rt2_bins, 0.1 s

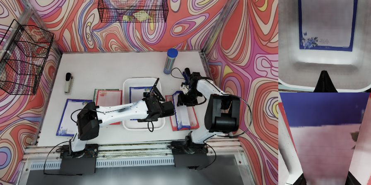R 245 -297 55, -4 20 -98, 0 -98 -20, 49. L 157 -59 124, 30 10 -95, 4 -100 -9, 0. Camera -128 -10 900, 49 -3 -87, -3 -100 1

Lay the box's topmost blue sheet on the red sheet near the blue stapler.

0 128 128 128 128 128 128 131 128 128 128 128 128 128 255
